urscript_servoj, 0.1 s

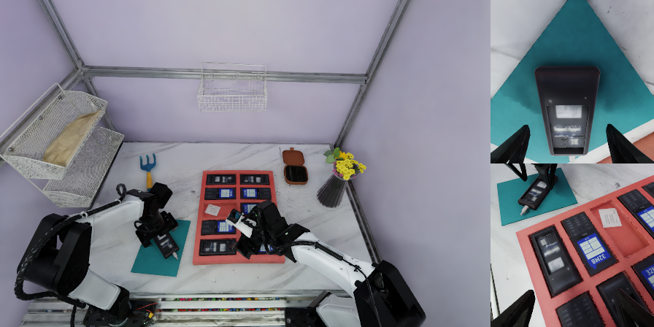R joints 39 74 39 -14 -20 -22, 226 -47 106, 26 65 -72, 92 -38 -1, 81. L joints -15 90 51 -51 -1 -58, 240 238 35, -1 0 -100, 68 -73 -1, 80. Camera -98 -54 862, 65 0 -76, 3 -100 3
servoj([0.6728, 1.2956, 0.6882, -0.2440, -0.3431, -0.3761]) # right
rq_move(36) # right
servoj([-0.2589, 1.5785, 0.8968, -0.8977, -0.0108, -1.0155]) # left
rq_move(39) # left

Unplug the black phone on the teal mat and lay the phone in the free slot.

rq_move(40) # right
servoj([-0.2646, 1.5964, 0.8518, -0.8321, -0.0090, -1.0158]) # left
rq_move(40) # left
